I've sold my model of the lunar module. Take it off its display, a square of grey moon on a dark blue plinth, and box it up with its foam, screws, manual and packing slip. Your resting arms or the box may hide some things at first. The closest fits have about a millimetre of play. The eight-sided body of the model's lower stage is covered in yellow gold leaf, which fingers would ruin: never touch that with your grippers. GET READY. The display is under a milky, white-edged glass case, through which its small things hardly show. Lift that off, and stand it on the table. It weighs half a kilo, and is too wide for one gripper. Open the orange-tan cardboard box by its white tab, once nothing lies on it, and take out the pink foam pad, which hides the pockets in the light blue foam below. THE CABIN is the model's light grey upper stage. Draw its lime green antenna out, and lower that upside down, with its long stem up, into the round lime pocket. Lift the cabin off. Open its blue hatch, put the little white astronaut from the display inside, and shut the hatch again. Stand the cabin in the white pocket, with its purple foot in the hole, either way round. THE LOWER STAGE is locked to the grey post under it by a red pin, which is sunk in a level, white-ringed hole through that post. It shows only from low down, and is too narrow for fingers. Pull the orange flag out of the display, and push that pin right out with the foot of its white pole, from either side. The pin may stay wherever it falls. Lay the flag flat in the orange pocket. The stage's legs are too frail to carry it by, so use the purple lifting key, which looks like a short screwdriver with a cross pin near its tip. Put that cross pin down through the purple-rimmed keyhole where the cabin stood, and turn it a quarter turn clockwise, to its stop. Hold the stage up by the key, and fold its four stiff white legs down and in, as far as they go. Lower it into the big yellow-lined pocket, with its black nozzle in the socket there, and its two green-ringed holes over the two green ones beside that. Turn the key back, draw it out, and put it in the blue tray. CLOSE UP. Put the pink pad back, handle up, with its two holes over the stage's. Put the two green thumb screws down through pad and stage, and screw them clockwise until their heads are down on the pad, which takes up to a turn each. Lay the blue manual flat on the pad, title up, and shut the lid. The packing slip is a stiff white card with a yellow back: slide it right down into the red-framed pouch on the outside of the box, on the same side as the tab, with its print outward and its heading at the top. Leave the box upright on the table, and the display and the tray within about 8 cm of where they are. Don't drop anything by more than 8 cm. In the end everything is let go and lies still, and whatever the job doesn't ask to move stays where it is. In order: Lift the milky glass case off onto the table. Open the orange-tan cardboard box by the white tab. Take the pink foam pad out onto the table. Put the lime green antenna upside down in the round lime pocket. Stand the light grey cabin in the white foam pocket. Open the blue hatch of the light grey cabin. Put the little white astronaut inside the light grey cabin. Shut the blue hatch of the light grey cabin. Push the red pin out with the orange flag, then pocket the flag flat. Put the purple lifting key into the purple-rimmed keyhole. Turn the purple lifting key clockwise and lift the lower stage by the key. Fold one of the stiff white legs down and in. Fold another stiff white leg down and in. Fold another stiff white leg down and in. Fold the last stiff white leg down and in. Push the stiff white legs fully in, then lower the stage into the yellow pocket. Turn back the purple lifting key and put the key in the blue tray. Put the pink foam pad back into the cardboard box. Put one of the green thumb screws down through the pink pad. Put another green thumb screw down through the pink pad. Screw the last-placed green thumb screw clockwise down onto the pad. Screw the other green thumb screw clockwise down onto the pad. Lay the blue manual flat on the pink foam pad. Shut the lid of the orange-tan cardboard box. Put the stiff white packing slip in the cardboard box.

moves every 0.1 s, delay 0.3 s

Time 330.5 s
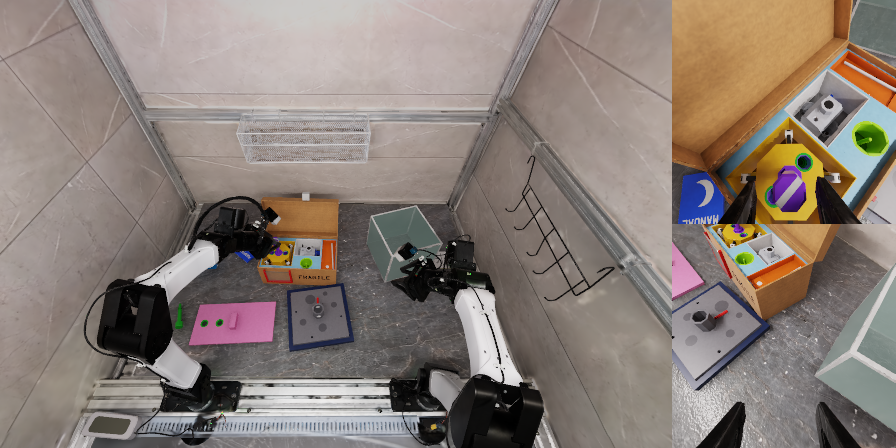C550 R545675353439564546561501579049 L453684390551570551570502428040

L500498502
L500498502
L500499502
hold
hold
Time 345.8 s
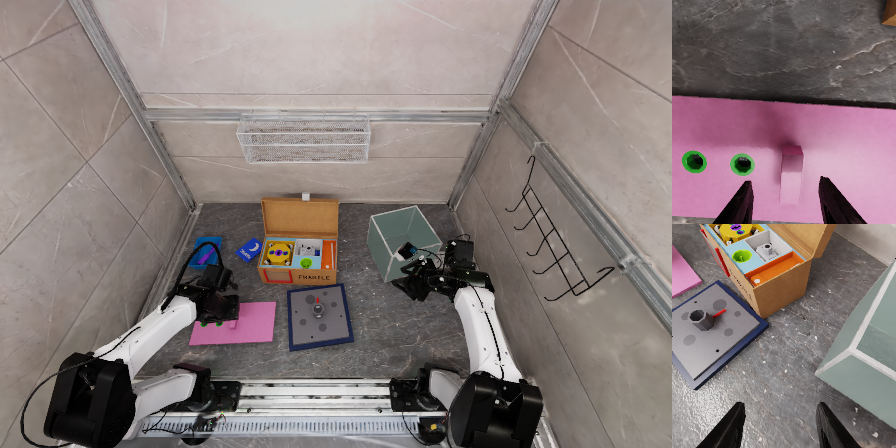C550 R546676353439565546561502579049 L420712341497597524599499513045

L504500495500504500500
L504499496500504499500
L503500496
L501500497
L501501498
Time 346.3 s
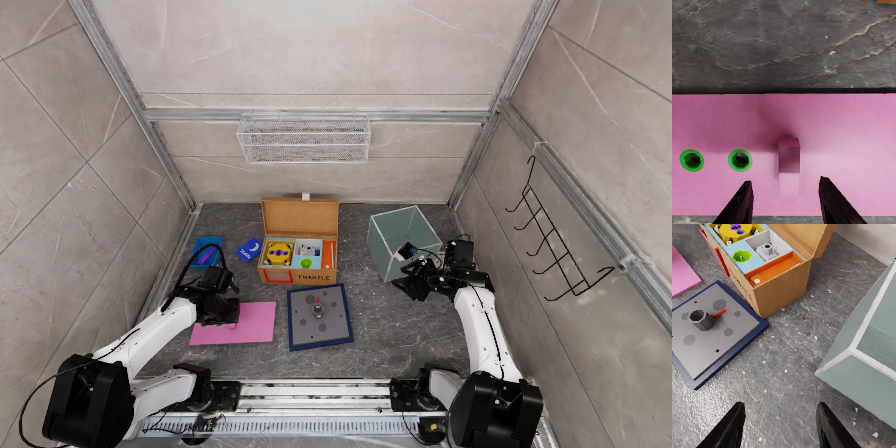C550 R546676353439565546561502579049 L421712339498597523600500507045

hold
hold
hold
L500508500501499500500
L501514500
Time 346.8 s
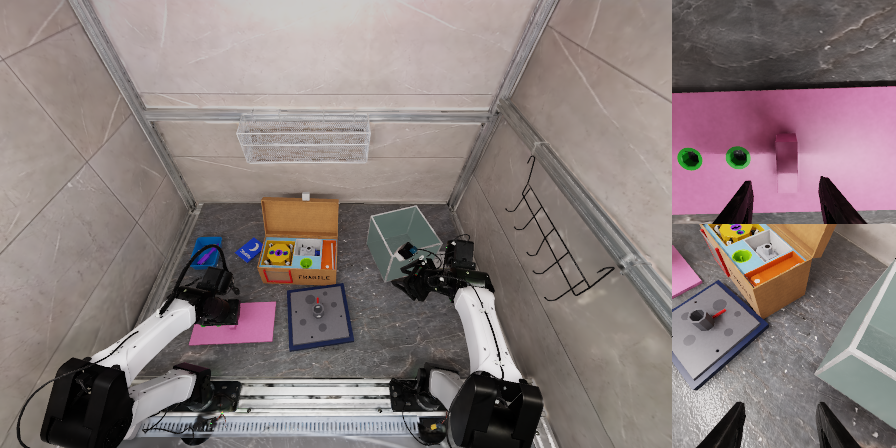C550 R546676353439565546561502579049 L421712338499597523600500505045

L501513501
L502510506503499500500
L502509508504498499500
L502511507503498499500
L501508506502498500500
L501506507502498500491
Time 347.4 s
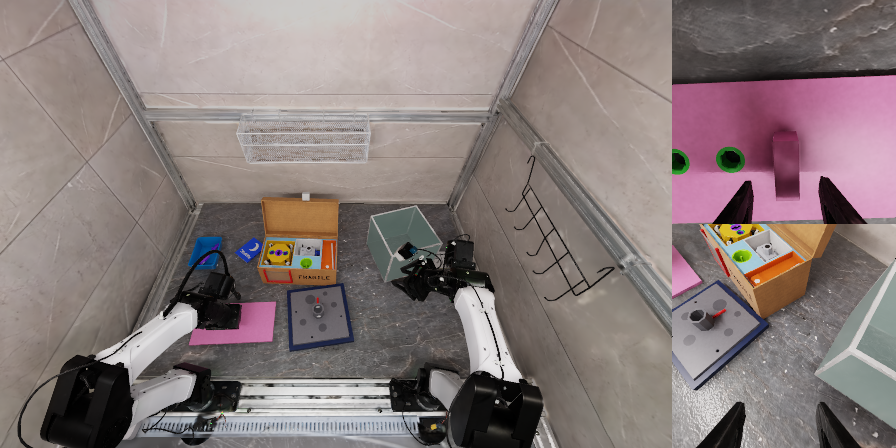C550 R546676353439565546561502579049 L422717336499598522600500504045

L501506508503498500491
L500508506502497500495
L499509505502497500500
L499506506502497500500
L499503506502498500500
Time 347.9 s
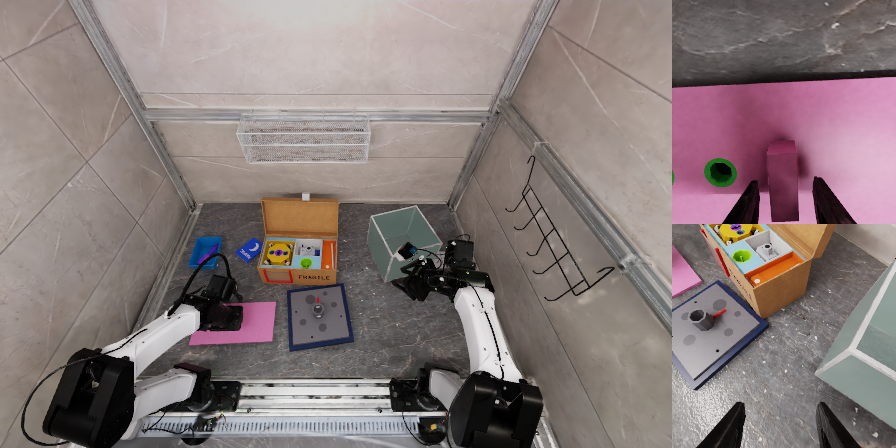C550 R546676353439565546561502579049 L422720337499597523600500503036

L499501506502498500500
L499500505
L499500504
L499501504
L499501503
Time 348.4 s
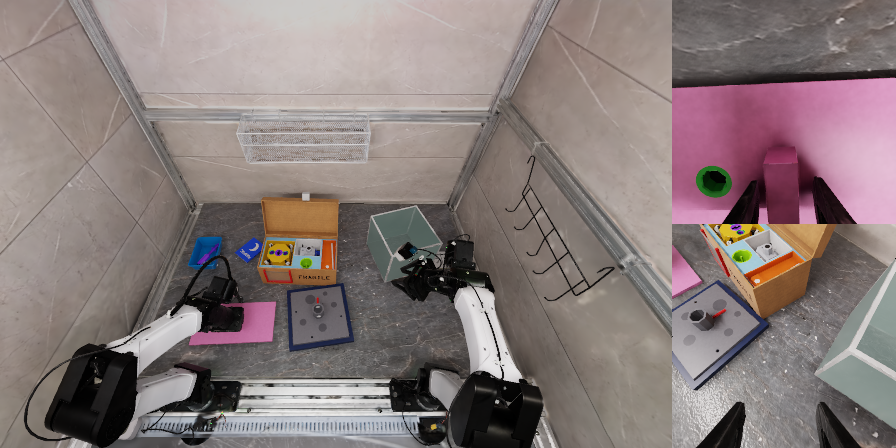C550 R546676353439565546561502579049 L422722337500597523600500504036

L499500503
L499499502
hold
hold
hold
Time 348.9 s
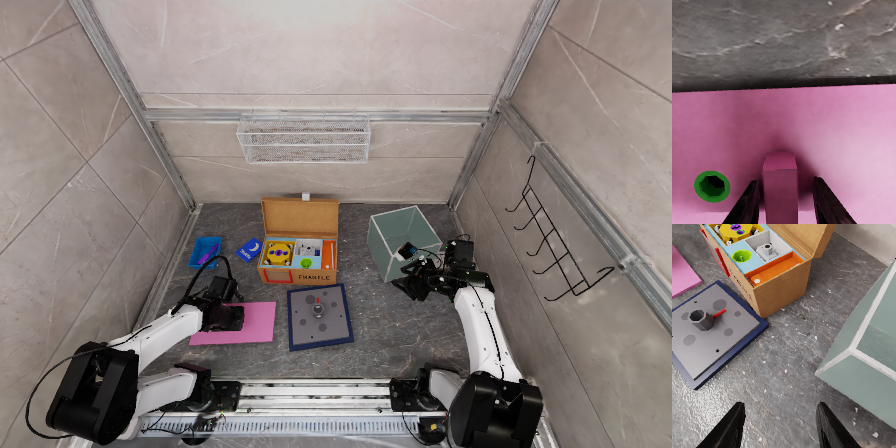C550 R546676353439565546561502579049 L422722338500597524600499504036

L499500501500500500494
L499500501500500500494
L500499501500500500488
L500499501500500500488
L500499501501500500488
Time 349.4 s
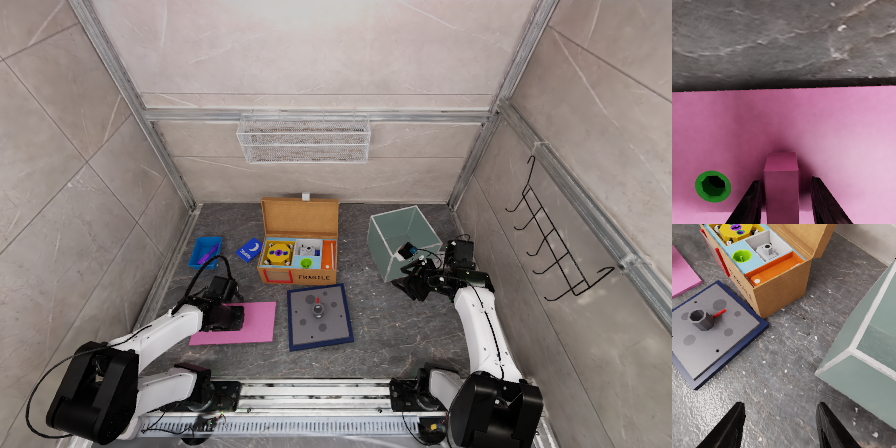C550 R546676353439565546561502579049 L422722338499597524600499505032

L500499501500500500489
L501499500500500500490
L501499500500500500494
L501499501500500500494
L500499501500500500494
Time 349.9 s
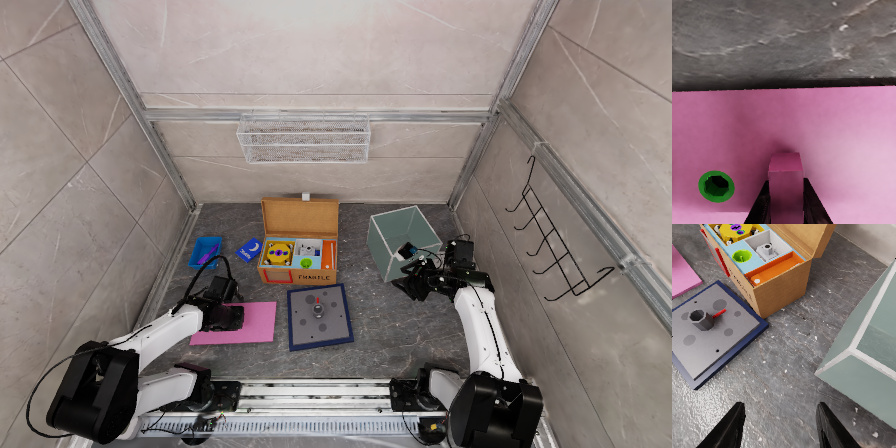C550 R546676353439565546561502579049 L422722338499597524600500505018

L500499501500500500504
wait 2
L500488500
L500477500
L504467504501501499500
L507464507
L514462510499503498500
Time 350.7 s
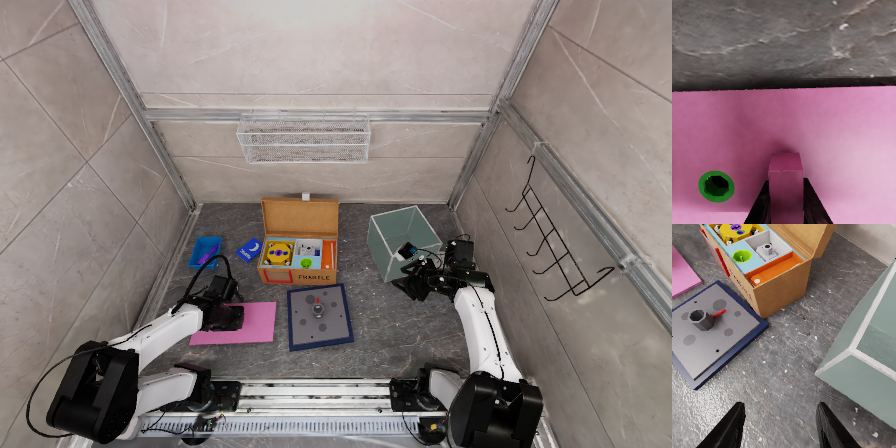C550 R546676353439565546561502579049 L422721338499597523600500505018

L520461511497505497500
L526457517496505497500
L530455521495505496500
L534458525494504497500
L535461529493503498500
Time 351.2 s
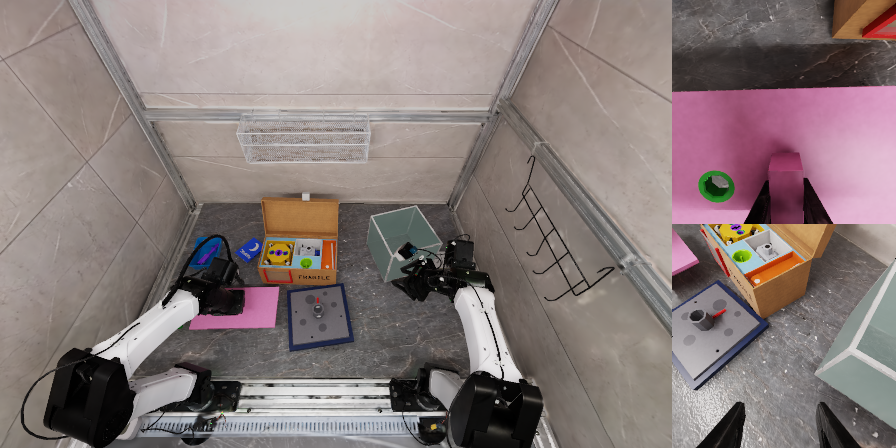C550 R546676353439565546561502579049 L426705345501596527600498502018

L533474526492502499500
L529483523492501500500
L526489519492500501500
L518494509493500501500
L519496512494500502500
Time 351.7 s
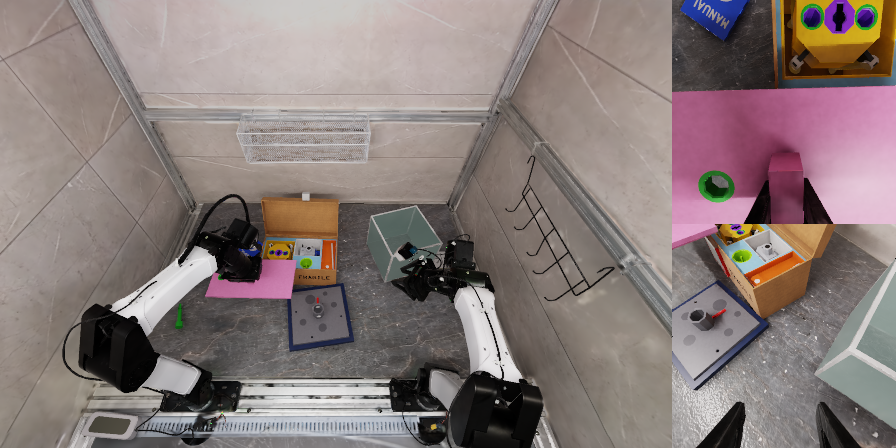C550 R546676353439565546561502579049 L440688361504597524600496497018

L521498515494500503500
L527498524494500504500
L519500517495500504500
L517500514496499505500
L518499515496499505500
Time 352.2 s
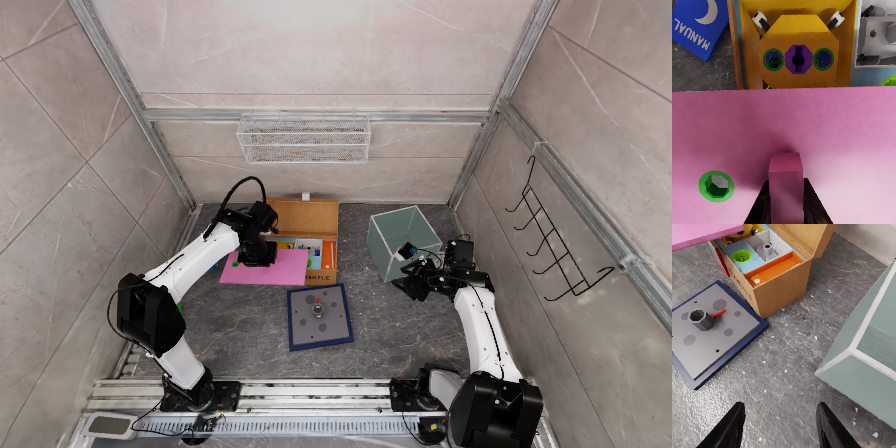C550 R546676353439565546561502579049 L450685371503599517600498497018

L522498520496500506500
L525500522498500505500
L521501517497500506500
L512501508497499505500
L510501506498499504500
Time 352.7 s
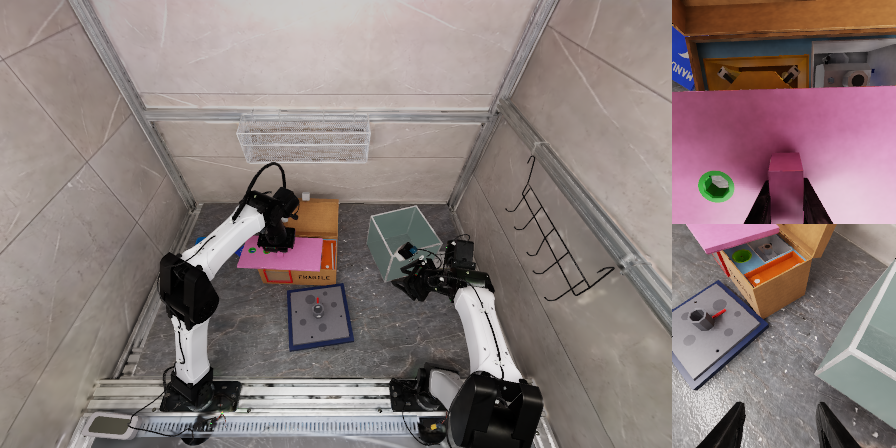C550 R546676353439565546561502579049 L461684382500599515600501496018

L507502504498499504500
L507502504499499504500
L508506504499500504500
L505509501499500504500
L504509500499500503500
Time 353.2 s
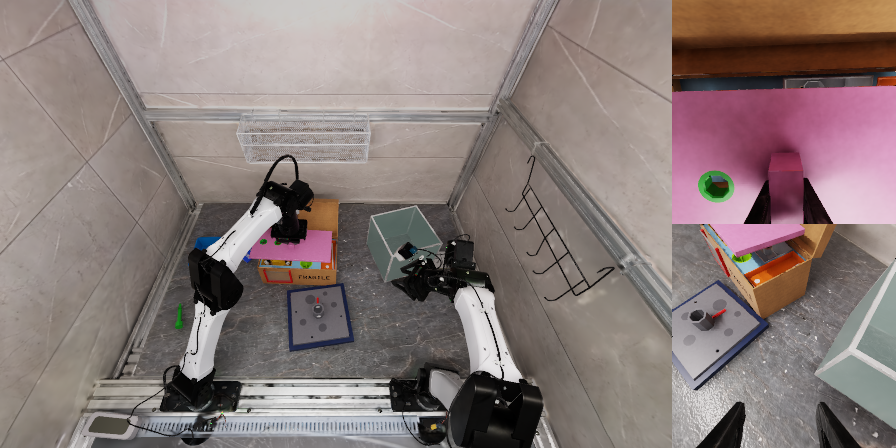C550 R546676353439565546561502579049 L468683389498599516600503497018

L501510499499500503500
L501512499
L500514499
L501516499
L501512500
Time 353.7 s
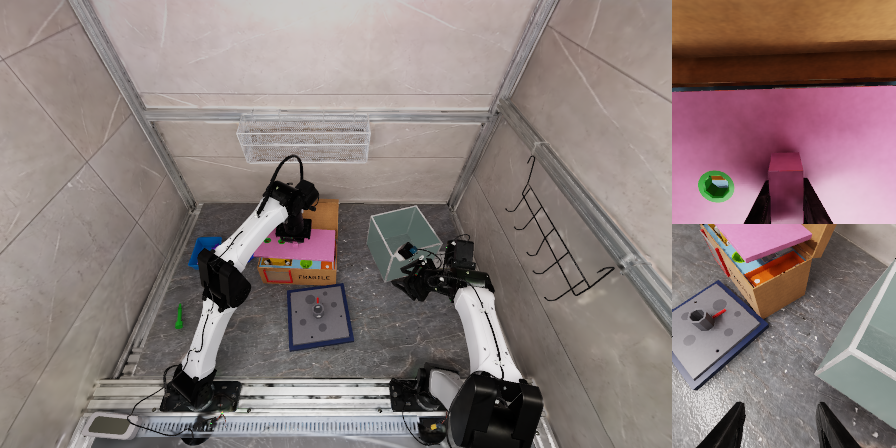C550 R546676353439565546561502579049 L470685391496599517600504497018

L502505500
hold
L501496499
L500496499
L500496498
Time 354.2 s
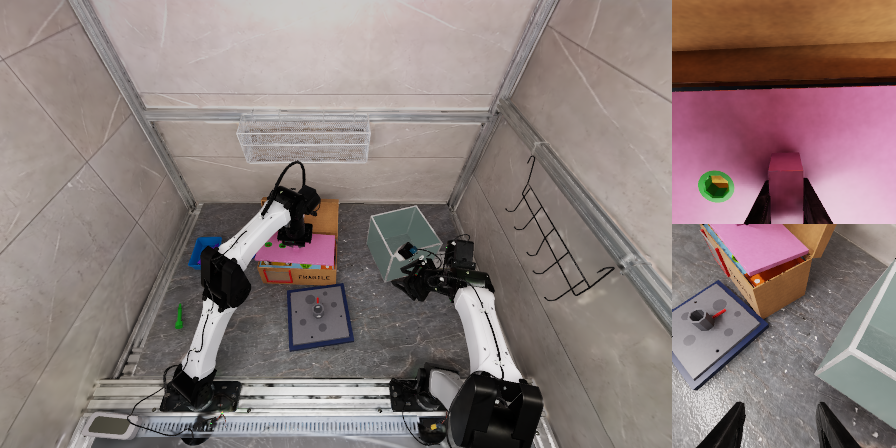C550 R546676353439565546561502579049 L470691391494599514600506497018

L500495498
L500494498
L499494499
L499495499
L499497500
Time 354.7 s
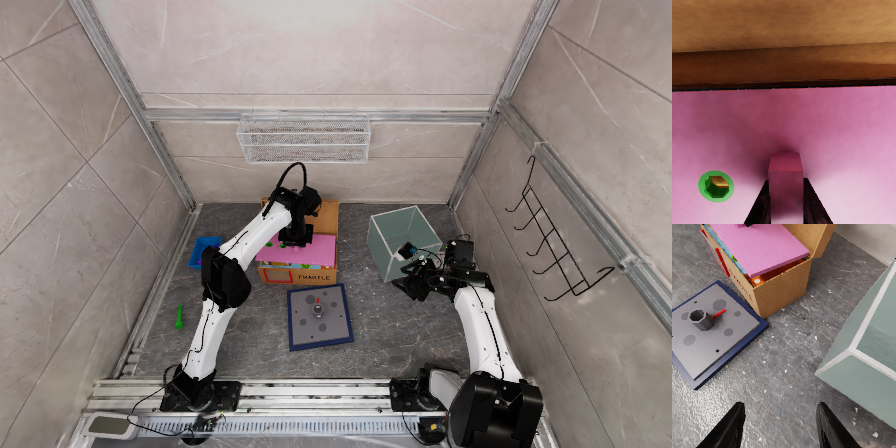C550 R546676353439565546561502579049 L470691391494599515600507497018

hold
hold
hold
hold
L500505500
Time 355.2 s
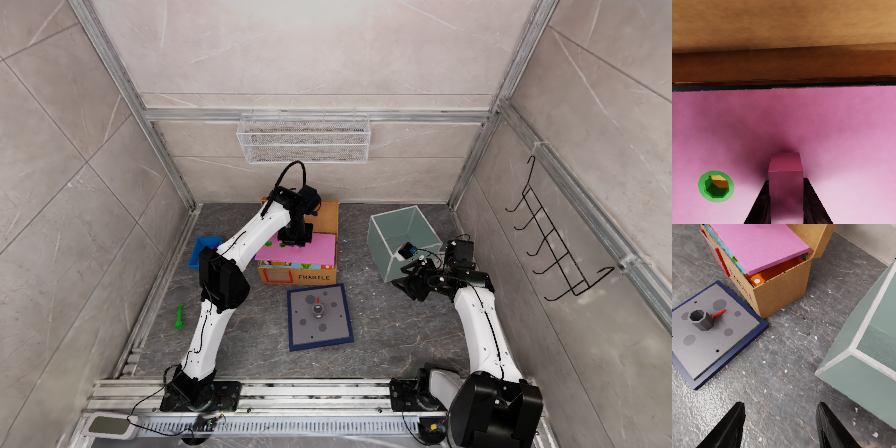C550 R546676353439565546561502579050 L470689390494599516600506497018

L500509500
L500512500
L501510501
L505503504
L507499506
L510497508
L512497509
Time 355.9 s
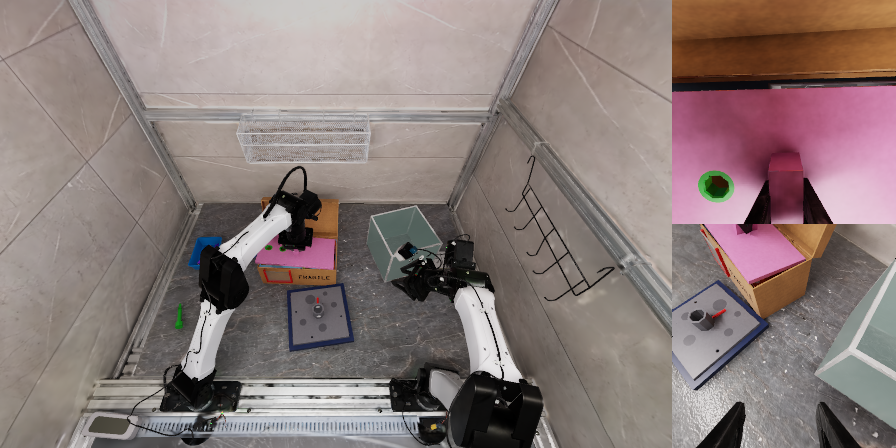C550 R546676353439565546561502579050 L470694390493599514600508496018

L513502508
L511512505497500501500
L507518501495500503500
L504517500495500503500
L502517500497499502500
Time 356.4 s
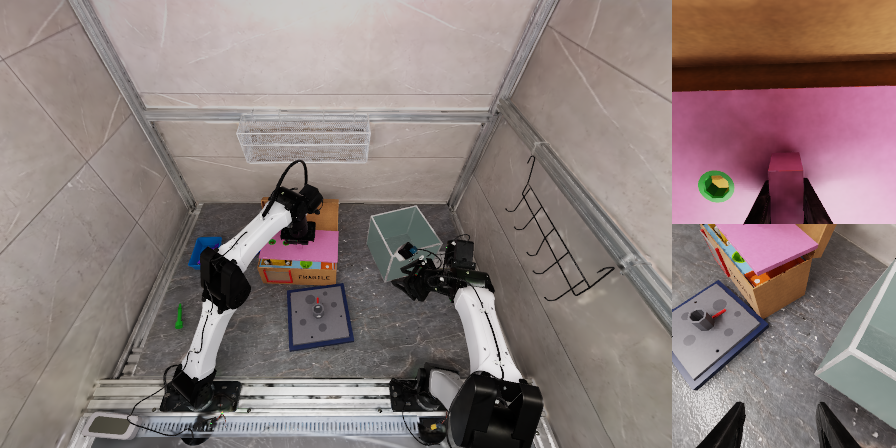C550 R546676353439565546561502579050 L473689393497598520600504497018

L501517501498499501500
L501519500499499500500
L501515502502499498500
L502512504504499497500
L502513504504500497500
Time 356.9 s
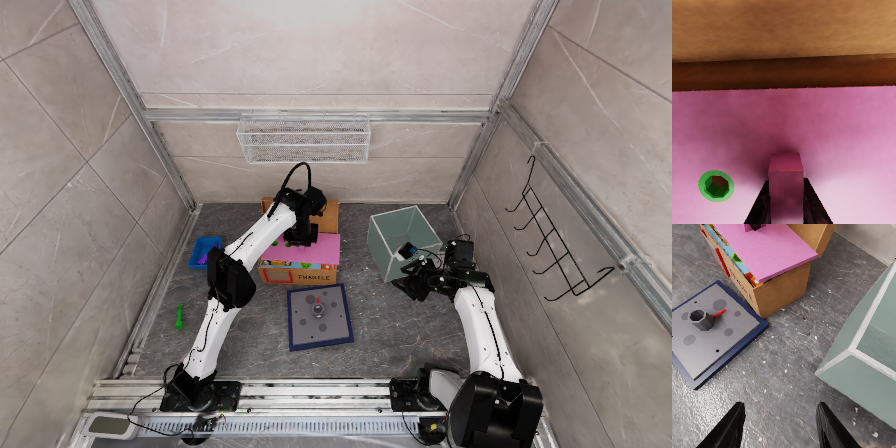C550 R546676353439565546561502579050 L474692392495598517600505497018

L502513504504500497500
L502514504504500497500
L501514504503500497500
L500513503
L498512502
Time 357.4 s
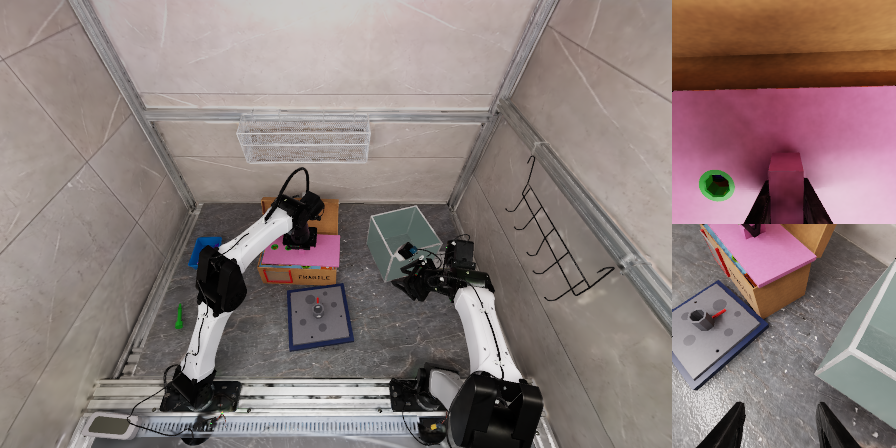C550 R546676353439565546561502579050 L474695392499598522600502497018

L496512500
L496512500
L494512498
L492512497
L489512496
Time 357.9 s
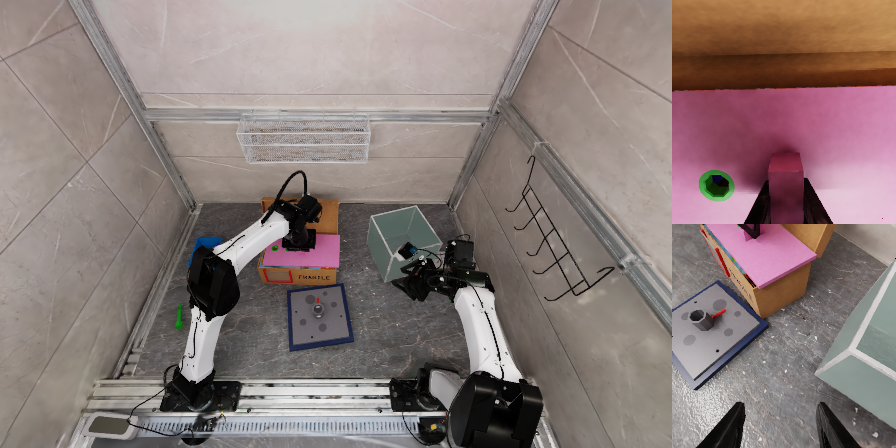C550 R546676353439565546561502579050 L474695392501597526600499497018

L489512496496500502500
L490512496496500502500
L491512496496500502500
L490512496495500503500
L490512496495500503500
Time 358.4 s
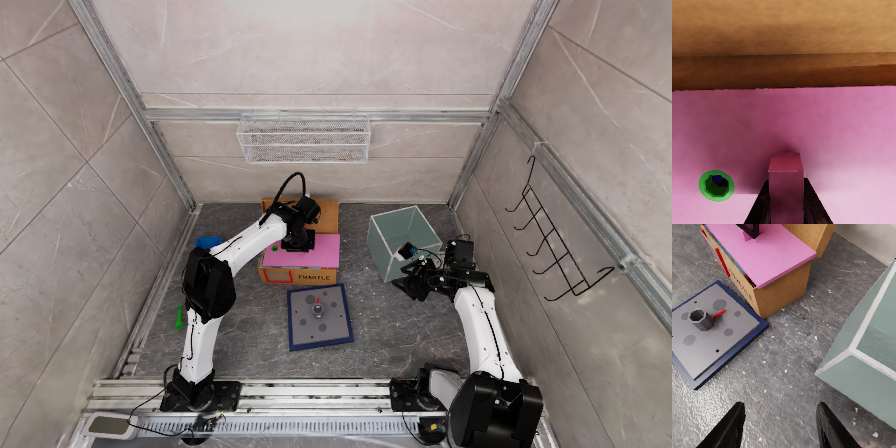C550 R546676353439565546561502579050 L474695391503596528600498497018

L490512496495500503500
L491511497495500503500
L492511497496500502500
L493511497496500503500
L494511497496500503500
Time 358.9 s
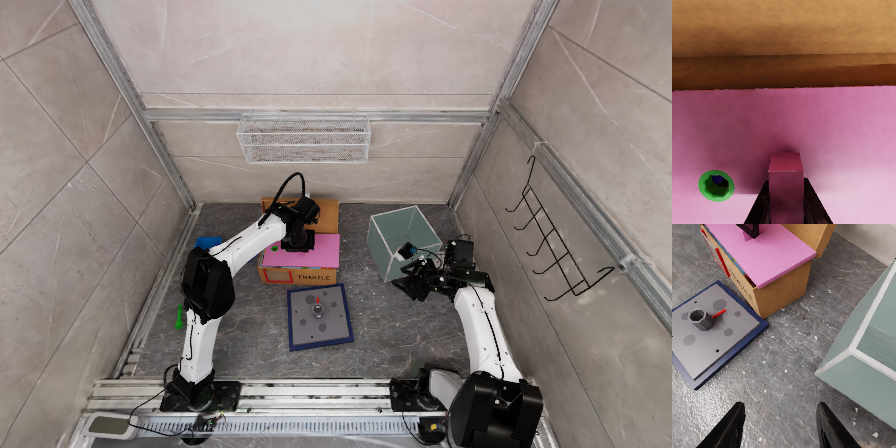C550 R546676353439565546561502579050 L474695391503596528600497497018

L494510497496500503500
L494506497495500504500
L494502497493500504500
L495498497493500505500
L499494498494501505500
L502489499496501504500
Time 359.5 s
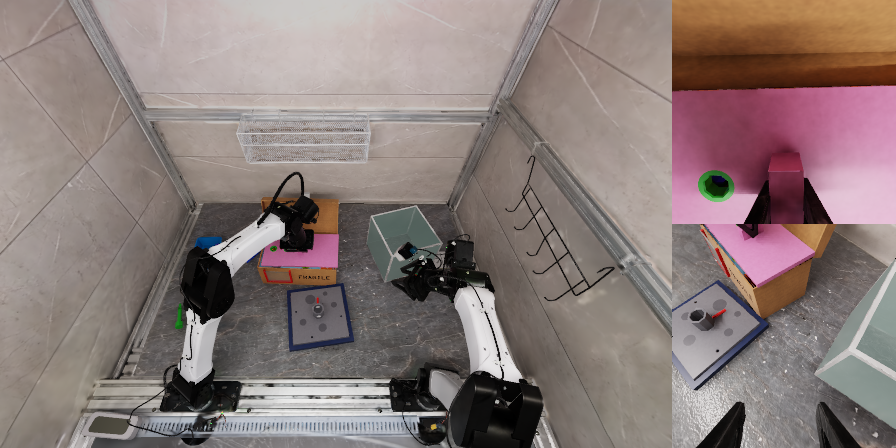C550 R546676353439565546561502579050 L472695391503596526600498498018

L503485500497501503500
L504483501497501503500
L504483501497501503500
L503489501498501502500
L502495498
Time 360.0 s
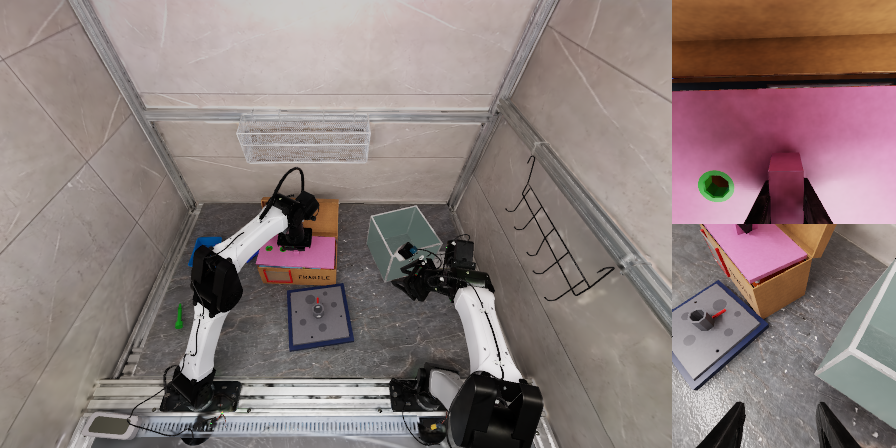C550 R546676353439565546561502579050 L470693390496598517600504498018

L502499498
L505498502
L506498504
L507498506503501499500
L507498506503501499500
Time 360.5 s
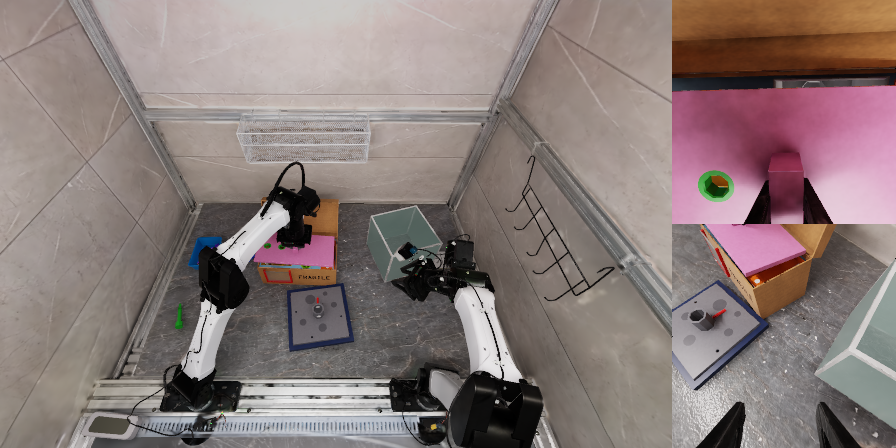C550 R546676353439565546561502579050 L469690389494599513600507498018

L506498504
L505499502
L503499501
L502499501
L502499501
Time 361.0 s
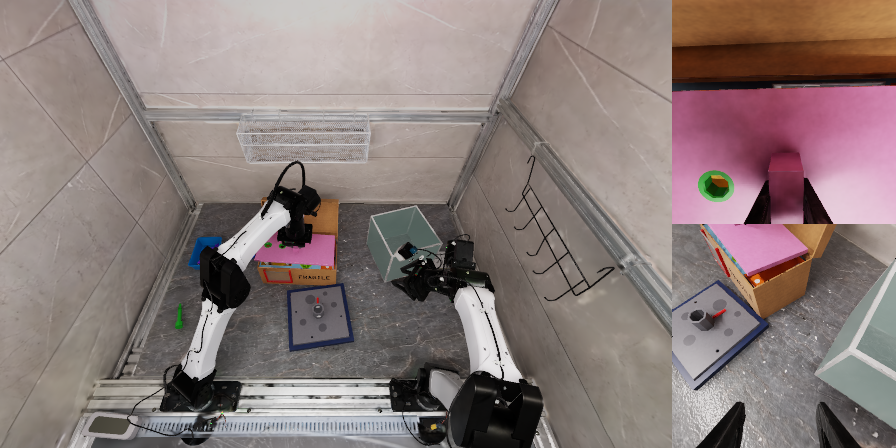C550 R546676353439565546561502579050 L470690390494599514600506498018

L502500500
L502500500
hold
hold
hold
hold
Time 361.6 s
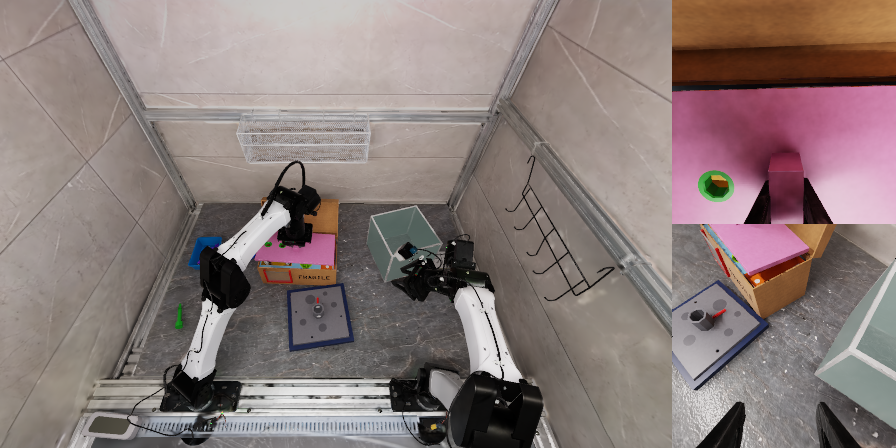C550 R546676353439565546561502579050 L470690390494599515600506498018

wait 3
L500504500
L500508500
L500511499
L499512498
L503505501
L507498504
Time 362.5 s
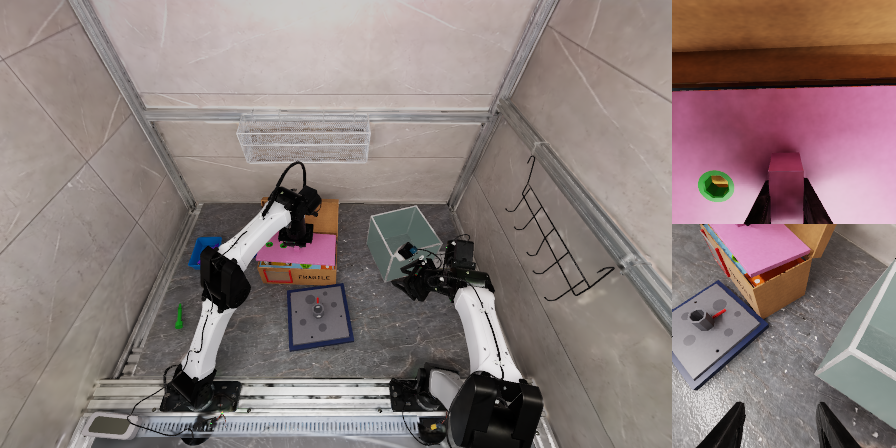C550 R546676353439565546561502579050 L470692391494599515600506497018

L509496505
L510497506
L512499507
L515501509
L515502509502499497500
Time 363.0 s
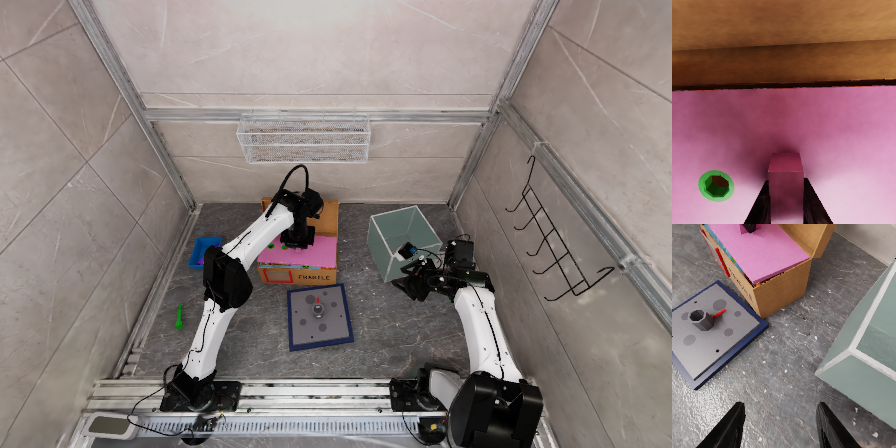C550 R546676353439565546561502579050 L471694391493599514600508497018

L515502509503499496500
L515505509504499495500
L515507509506499494500
L515509509507499493500
L515509509508499491500
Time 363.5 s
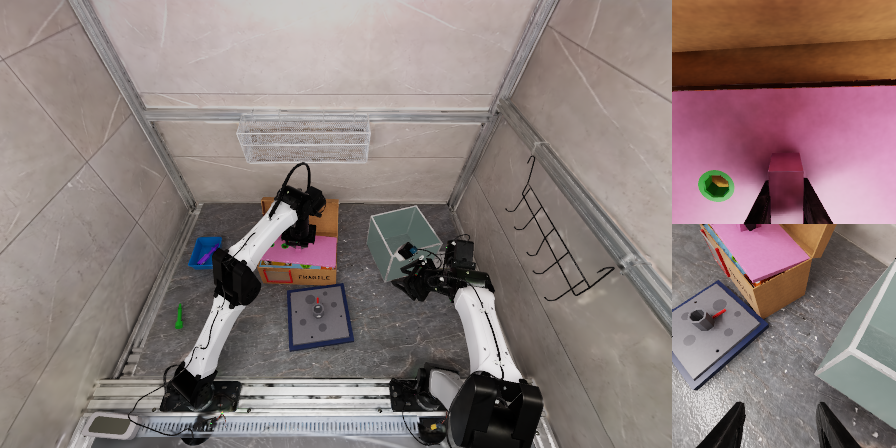C550 R546676353439565546561502579050 L471693391490599511599510496018

L515509509508499491500
L515510509508499491500
L515510509508499491500
L515511509508500492500
L514510509507500492500
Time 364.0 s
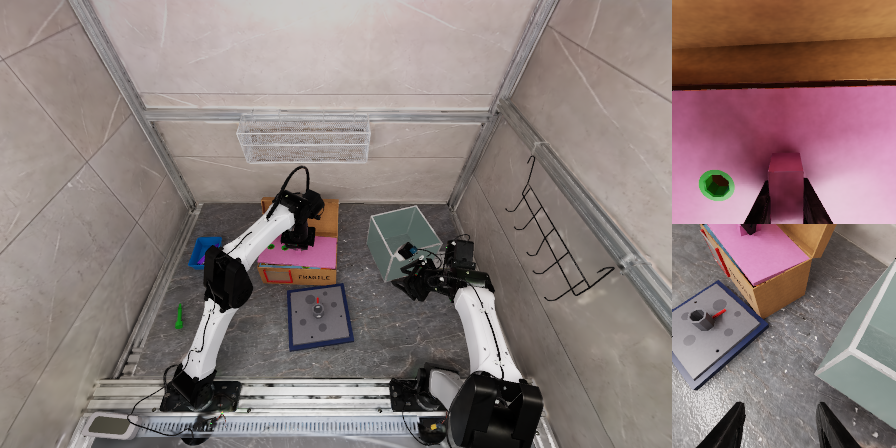C550 R546676353439565546561502579050 L471695391492599515600508497018

L513510509506500493500
L510509507505500493500
L507508505504500494500
L507507505503500494500
L504506504502500495500
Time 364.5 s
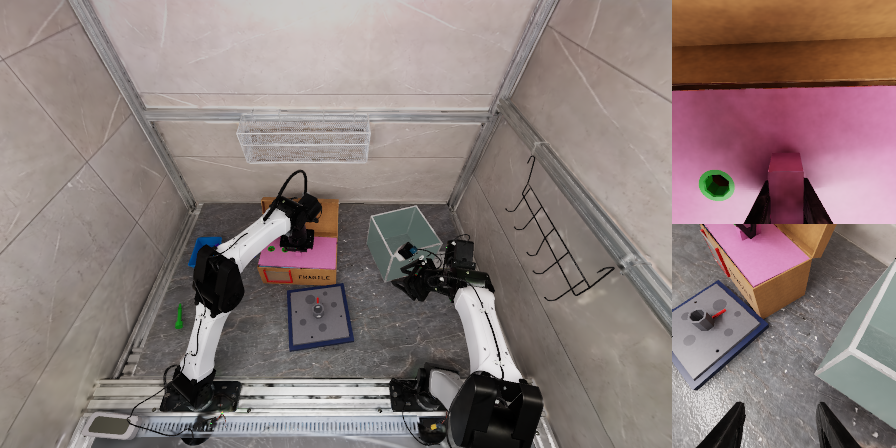C550 R546676353439565546561502579050 L471696391496598520600505497018

L502505502502500495500
L500505500502500496500
L499504500501500496500
L499503500
L499502500
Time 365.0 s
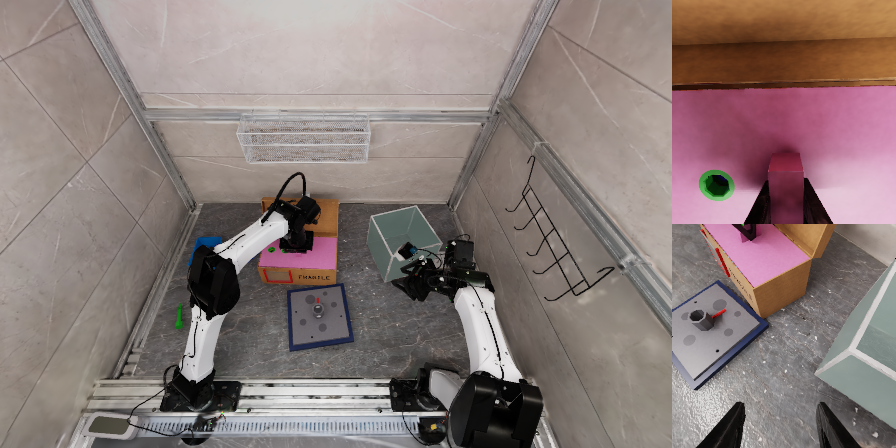C550 R546676353439565546561502579050 L471697391498597522600503498018

L499502500
L499502500
L499502500
hold
L500502499
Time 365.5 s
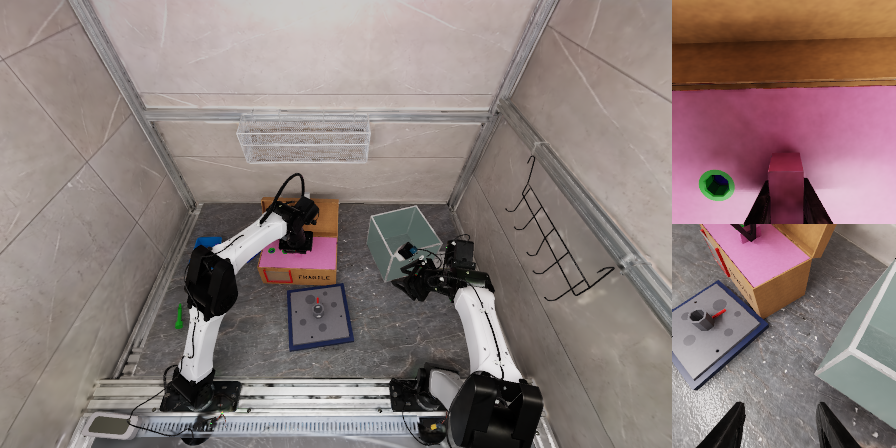C550 R546676353439565546561502579050 L471698391500597523600501497018

L501502499
L501502499
L501502499
L501502499499500500523
L501502499499500500523
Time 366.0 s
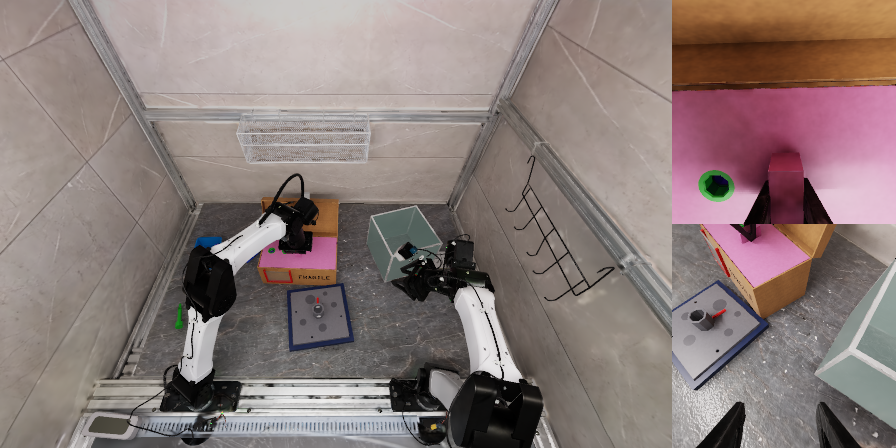C550 R546676353439565546561502579050 L471698391500597524600500497018

L500501499499500500514
hold
hold
hold
hold
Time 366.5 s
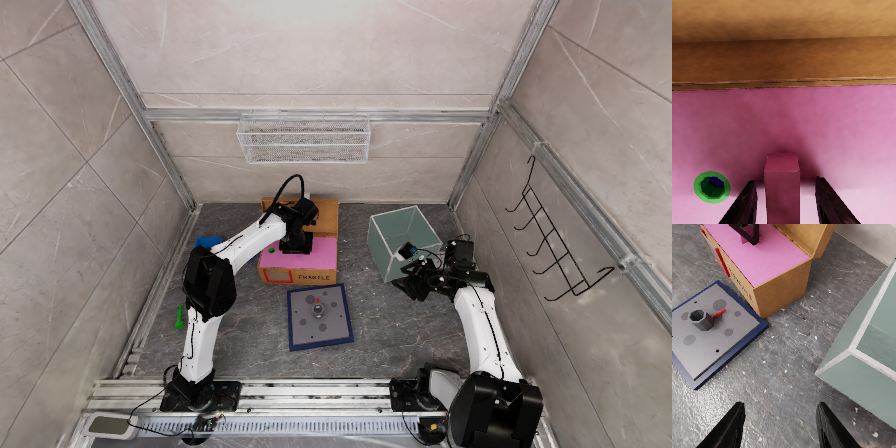C550 R546676353439565546561502579050 L472698390501597524600499497039

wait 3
R508505501496506500500 L499488499
R515509502491512499500 L499477499
R525514503485520499495 L491470497501499499500
R531519503480525498495 L483469492502499498500
R538520504477530498495 L467474482501498496500
R541520504476533498500 L456469476503498494500
R544520503476536497500 L447471471506498492500
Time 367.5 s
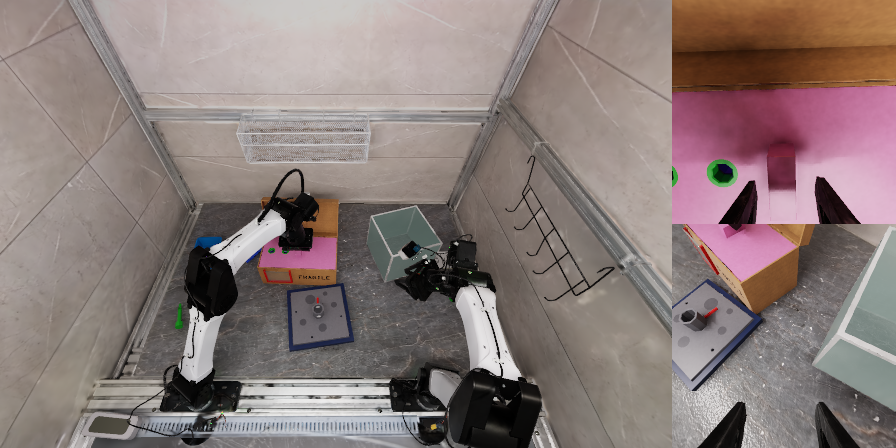C550 R550678354444568547570508571047 L471694390501597523600500497039

R544521501476537497500 L434480465505497495500
R545521501477538497500 L438494468506498494500
R547521501477538497500 L446503474507500493500
R547521500478539496500 L450511478508501493500
R548521500478539496500 L451515480509501494500
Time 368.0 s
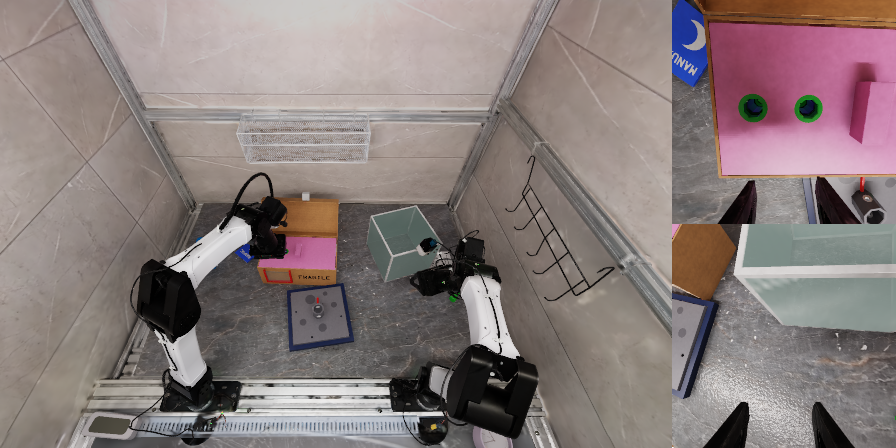C550 R564686357463582544591522534044 L450689377504598521600495503040

R547522498479539495500 L451514479512501496500
R548522498480540494500 L452512479513502497500
R546522497481539494500 L451508477516501499500
R546521497482538493500 L450507477517500500500
R542518496485534493500 L450508475518499502500
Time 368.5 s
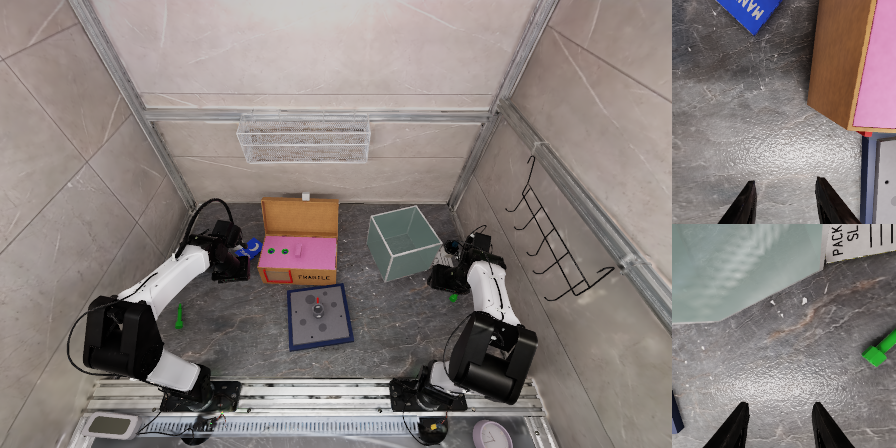C550 R580695359483593531596523484044 L426698362507597522599491508040

R537516495487531493500 L450509475519498504500
R531513495489526493500 L450512476520497506500
R527511496490523494500 L450514476520495508500
R522511496492518494500 L454513481519496509500
R519512495493514495500 L459512486518497510500
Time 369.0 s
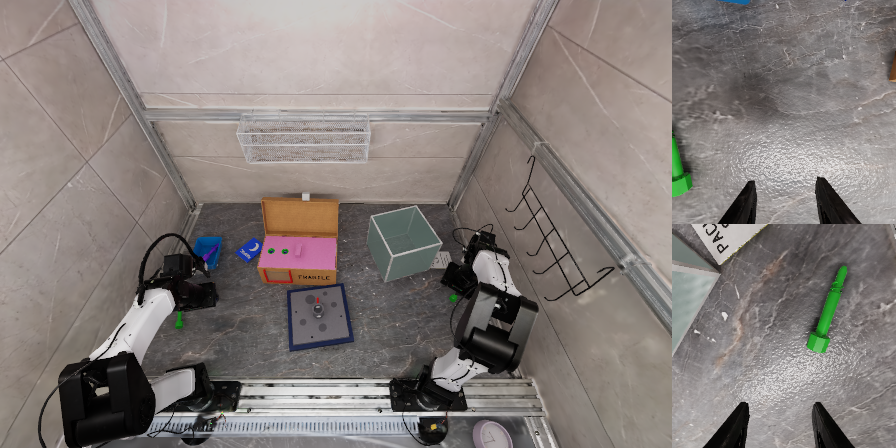C550 R594703359497599516581512443044 L403705347503594534598491518040

R515516496495510495500 L466507492517499511500
R513520498496507496500 L471505495516499511500
R510516499497504496500 L475501498514500511500
R507512496497503496500 L477500498513500511500
R505508494497502497500 L485496503511502509500
